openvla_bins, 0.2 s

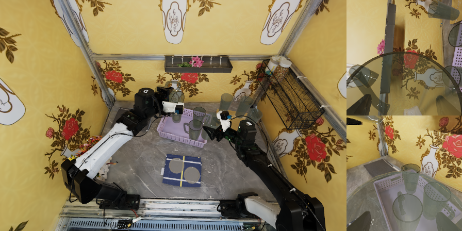R 190 42 759, -67 -42 61, 73 -52 45, 80. L -9 -88 709, 59 -45 67, 3 84 54, 79. Camera 883, -1 -63 -78

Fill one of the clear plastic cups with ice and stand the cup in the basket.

91 126 117 129 104 99 224 128 128 128 128 128 128 189
